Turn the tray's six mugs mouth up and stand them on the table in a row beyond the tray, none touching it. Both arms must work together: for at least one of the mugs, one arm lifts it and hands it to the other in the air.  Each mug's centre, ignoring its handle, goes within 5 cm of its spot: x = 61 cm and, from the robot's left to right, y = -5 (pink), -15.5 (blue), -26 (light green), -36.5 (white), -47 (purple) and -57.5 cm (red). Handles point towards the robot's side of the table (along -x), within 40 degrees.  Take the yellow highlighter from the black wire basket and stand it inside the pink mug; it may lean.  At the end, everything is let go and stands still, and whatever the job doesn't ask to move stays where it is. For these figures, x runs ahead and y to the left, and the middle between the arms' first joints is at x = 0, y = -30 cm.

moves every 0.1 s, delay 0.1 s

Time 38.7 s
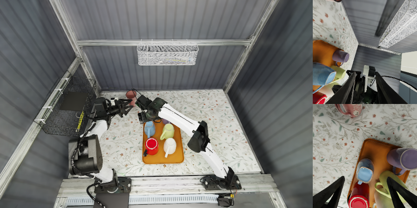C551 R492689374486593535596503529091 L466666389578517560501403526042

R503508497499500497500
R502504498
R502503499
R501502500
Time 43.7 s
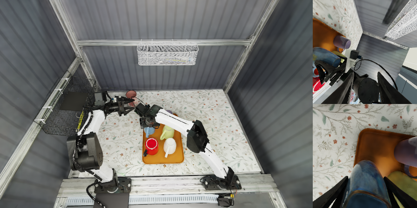C551 R492705372490594533598505517075 L470661383589524538508408538049

R489432529510517538490
R485435532510516540490
R484439531510514540490
R483440531510513540490
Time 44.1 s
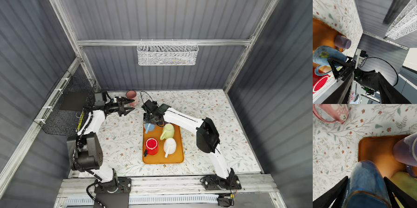C551 R494700377475589538596527502075 L470662383589524538508408538049

R482435533511512541490
R481434528511509534490
R482433522511505527490
R482430523511505529490
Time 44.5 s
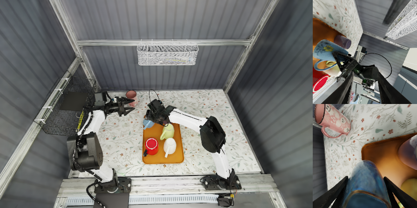C551 R494700382462582543589546492075 L470662383589524538508408538049

R486429526511506534490
R488432522511505531490
R489428528512507533490
R486427524513505529490
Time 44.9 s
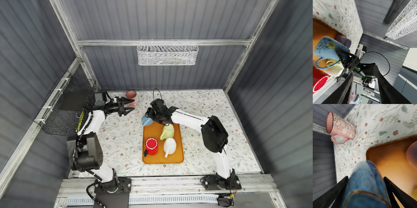C551 R493699387453575547580559486075 L470662383589524538508408538049

R485427518513503525490
R487429514512501521490
R488425519513502526490
R490427518512502525490
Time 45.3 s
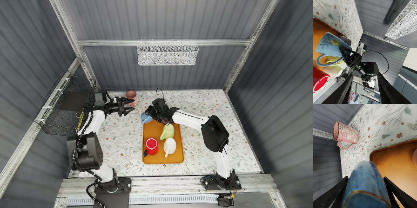C551 R492697389448569549574566485075 L470662383589524538508408538049

R491430516512502522490
R491430514512501519490
R491426518513502525490
R491427517513502525490
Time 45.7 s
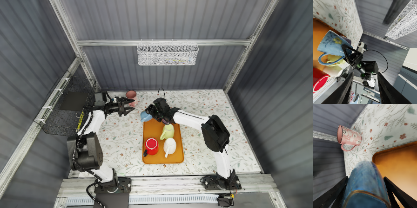C551 R492696391445566551569570484075 L470662383589524538508408538049

R492428516513502523490
R492427514513501520490
R490427512513500518490
R491429510513500517490
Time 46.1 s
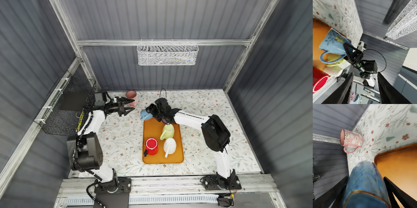C551 R492696392442562553565574483075 L470662383589524538508408538049

R492425516514501524490
R493429516513501523490
R495436519513502526490
R496453514510501520490
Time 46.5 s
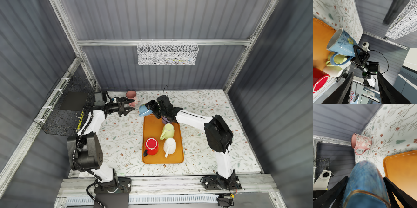C551 R491686395435551557554583487075 L470662383589524538508408538049

R495461512509501522490
R494460511509500524490
R494459512510500524490
R493458512510500525490
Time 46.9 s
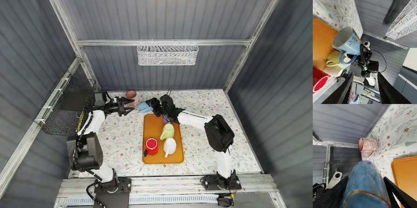C551 R491682398430540559541590487075 L470662383589524538508408538049

R492459511511499526490
R492463509510499526490
R491469506510498526490
R490475504509498526490
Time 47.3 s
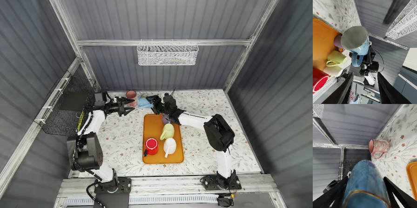C551 R489675400425522562522597492075 L470662383589524538508408538049

R492480502508498521490
R494481502507498515490
R496479501507499511490
R497478501507499508490
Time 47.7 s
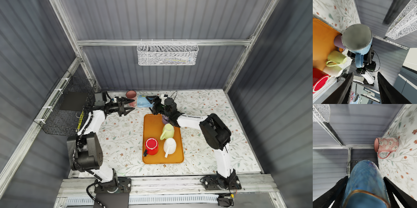C551 R488675401422511562508599493075 L470662383589524538508408538049

R497482502506499507490
R497485502506499506490
R498487501505499505490
R498490502504500503490
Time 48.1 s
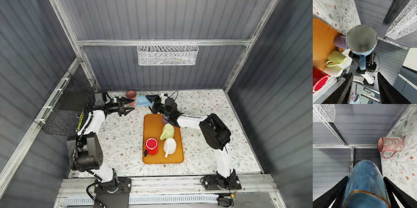C551 R487672401421506561504600496075 L470662383589524538508408538049

R499492502503500502490
R499494502
R499496501
R499497501
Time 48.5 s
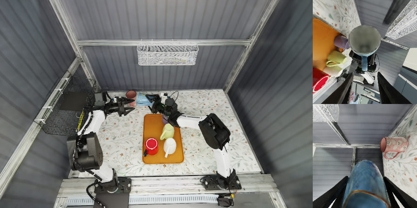C551 R487671401421502561502600498075 L470662383589524538508408538049

R500496501
R500496501
R500497501
R500498501
hold
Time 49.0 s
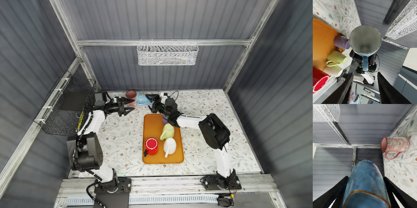C551 R487670401421502561501600499075 L470662383589524538508408538049

hold
hold
hold
L501500501500500499486
L502500501500499499486
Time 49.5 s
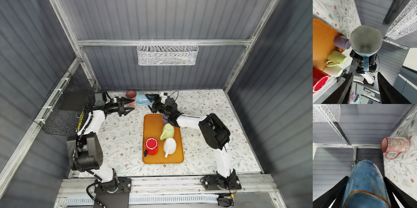C551 R487670401421502561501600499075 L470662383589524538508408538043

L504500503500498497493
L506499504499497495500
L511498507499497494500
L514497510500497494500
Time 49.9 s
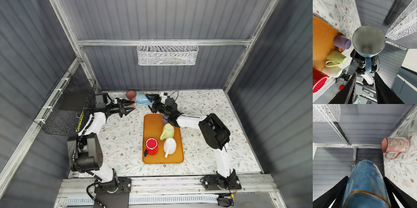C551 R487670401421502561501600499075 L471664383589522539505408540036

L512494510501497495500
L510493510502497497500
L508493510502497498500
L508495509
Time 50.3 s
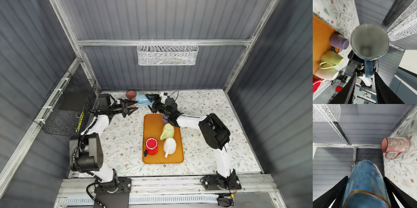C551 R487670401421502561501600499075 L475664384589519541501409540036

L509498508
L508500508
L508501508
L507503508
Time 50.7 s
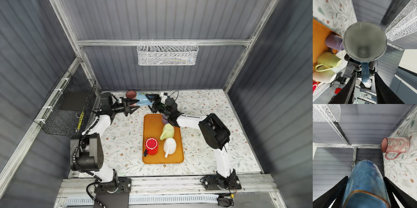C551 R487670401421502561501600499075 L478662386589518542500408538036

L504504507
L502505506
L501505506
L501505506
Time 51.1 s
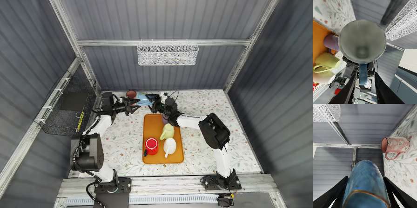C551 R487670401421502561502600499075 L479662386589517542500407538036

L501506505
L501505505
L501504503
L500502502
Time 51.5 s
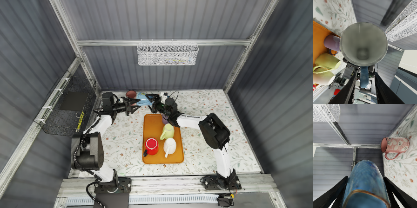C551 R487670401421502561502600499075 L479663387589518543499408539036

hold
hold
hold
L500499500500500499464
